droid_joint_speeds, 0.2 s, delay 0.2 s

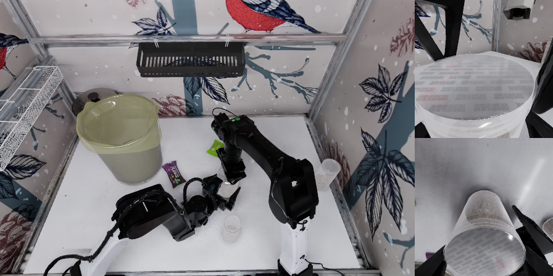R joints 27 113 102 -78 0 100, 341 -135 125, 1 2 -100, -96 -28 -2, 84. L joints -58 136 56 79 -18 0, 329 -132 67, 77 -64 -1, -64 -77 0, 95. Camera -128 -56 873, 65 0 -76, -1 -100 -1

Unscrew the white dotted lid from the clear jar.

[0.00, 0.00, 0.00, 0.00, 0.00, 0.00, 0.29, 0.00, 0.02, 0.00, 0.01, 0.00, 0.00, 0.00]
